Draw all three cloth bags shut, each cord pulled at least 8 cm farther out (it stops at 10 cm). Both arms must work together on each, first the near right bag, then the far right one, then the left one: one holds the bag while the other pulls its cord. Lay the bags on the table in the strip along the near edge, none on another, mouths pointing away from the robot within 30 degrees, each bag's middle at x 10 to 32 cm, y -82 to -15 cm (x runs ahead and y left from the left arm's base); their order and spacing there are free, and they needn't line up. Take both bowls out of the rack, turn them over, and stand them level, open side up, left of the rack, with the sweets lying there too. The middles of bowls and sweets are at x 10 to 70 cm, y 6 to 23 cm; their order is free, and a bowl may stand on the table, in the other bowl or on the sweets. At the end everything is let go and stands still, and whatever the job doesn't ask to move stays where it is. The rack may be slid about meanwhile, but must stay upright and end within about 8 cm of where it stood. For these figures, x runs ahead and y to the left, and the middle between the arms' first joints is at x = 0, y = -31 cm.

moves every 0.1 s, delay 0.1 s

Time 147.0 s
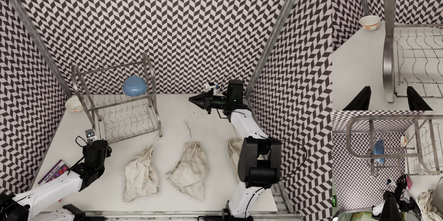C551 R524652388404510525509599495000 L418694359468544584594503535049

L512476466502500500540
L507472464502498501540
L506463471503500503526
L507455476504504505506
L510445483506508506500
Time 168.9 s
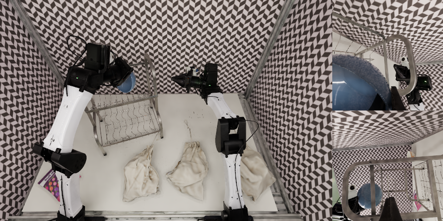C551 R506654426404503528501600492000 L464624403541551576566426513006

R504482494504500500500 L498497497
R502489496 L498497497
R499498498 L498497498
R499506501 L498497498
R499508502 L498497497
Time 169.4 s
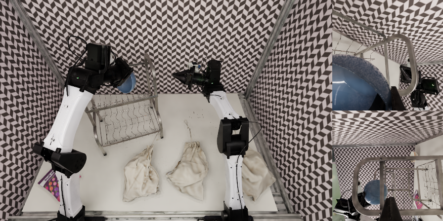C551 R507648424404501528500600497000 L464625403541551576566426514006

R499508502 L498497498
R499508502 L499498498
R499507502
R499507502
R499507502
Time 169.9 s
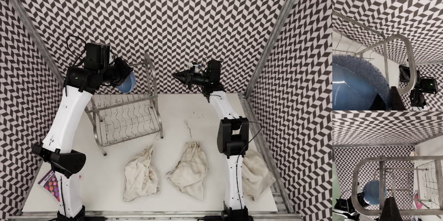C551 R507648424404501528501600498000 L464624403541551576566426514006

R499507502
R499506502
R499506502 L497490499507502500494
R500505502 L494480499513503500494
R500505502 L492470498519504500494
R499504501 L493458500525505500494
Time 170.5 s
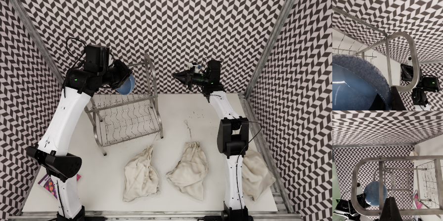C551 R507648424404502528501600497000 L463624401541550576567426512006

R500504501 L492460487526504504494
R500503501 L493467473525502509494
R500502501 L493474458523499513494
R500502501 L493473450523496516494
L488476450522494518494
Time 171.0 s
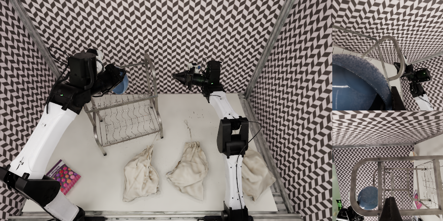C551 R507649425404502528501600496000 L460615388542535584572431493006

L480481454520492519494
L463492465515489521494
L450500473510487522494
L437507481506486523494
L429514485501485524494
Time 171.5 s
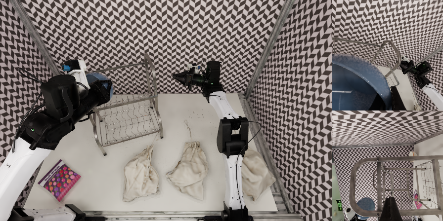C551 R507650425404502528501600496000 L452608367532523592583447484006

L425519487498486525494
L428522486496488525494
L432525486494491525494
L437527486492494524494
L444536497487497522494
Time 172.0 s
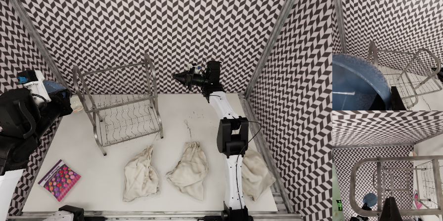C551 R507650425404502528501600496000 L415609357500525597596472508006

L449546507482500521494
L456560521474503518494
L459569528469505516494
L461577535466505513494
L460577533465505512494
